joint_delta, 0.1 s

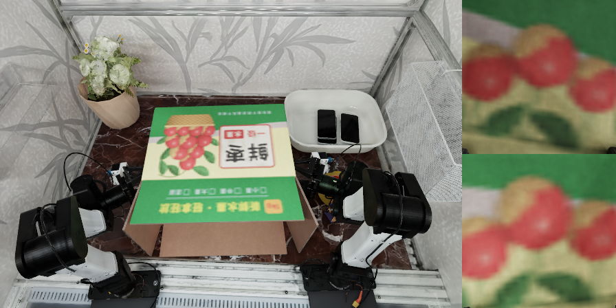R joints -11 95 14 70 -76 85, 278 -194 131, 43 90 -5, -12 1 -99, 93. L joints 20 85 13 52 76 -78, 280 233 132, 55 -83 -8, 15 0 99, 93. Camera -143 -19 878, 56 1 -83, -3 -100 -3

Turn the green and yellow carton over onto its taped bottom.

R535506507488455516501 L468494504465557491501
